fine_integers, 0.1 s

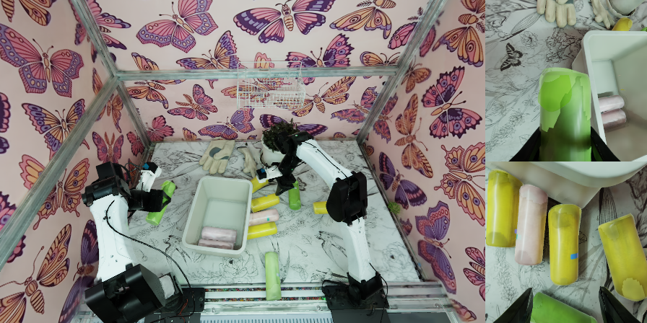R 378 -60 113, -18 34 -92, 94 32 -7, 63. L 263 341 221, 45 -36 -81, -29 -92 25, 41. Camera -118 72 883, 63 0 -77, -1 -100 -1
37802,-6027,11338,-16313,-22457,-2465,6339,26327,34122,22097,26993,-3042,7314,4144

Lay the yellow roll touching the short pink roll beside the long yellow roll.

37764,-5887,10671,-16327,-22682,-2979,6378,26340,34114,22104,26984,-3053,7329,2024
